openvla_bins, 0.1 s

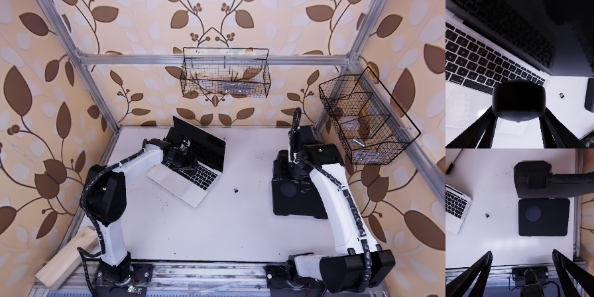R 231 96 746, 1 32 95, 100 8 -4, 90. L -144 79 959, 34 34 87, 94 -13 -32, 57. Camera 888, -1 -63 -77

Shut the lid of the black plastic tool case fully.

128 128 128 128 129 128 248 114 129 128 110 115 127 45
